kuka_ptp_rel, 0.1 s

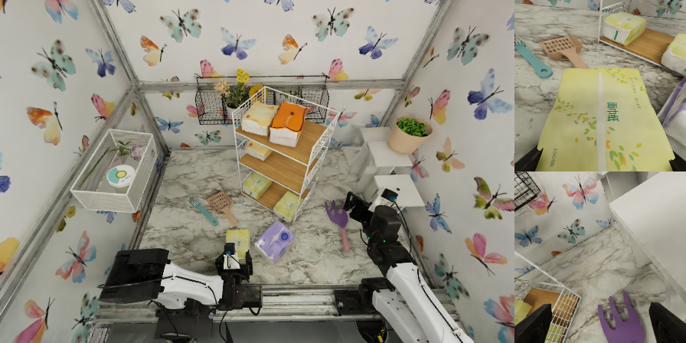R joints 3 39 22 -1 10 29, 296 -318 196, 94 -11 -32, -25 -88 -41, 89. L joints -92 78 22 -30 -65 -90, 155 140 72, 91 -5 -41, -2 -100 9, 73. Camera -118 60 878, 63 0 -77, -1 -100 -1

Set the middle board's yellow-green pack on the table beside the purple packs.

L: PTP_REL {A1 -0.20, A2 2.93, A3 -0.43, A4 1.78, A5 -0.24, A6 -0.28}
L: GRIP(65.7)
